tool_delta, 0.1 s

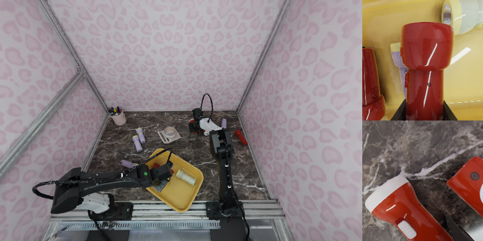R 110 879 638, -10 91 40, 97 0 22, 58. L -108 820 228, 17 96 23, 77 2 -64, 37. Camera 898, 0 77 63, 100 0 0

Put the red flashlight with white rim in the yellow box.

R510501501500504500488 L488519537504506487463
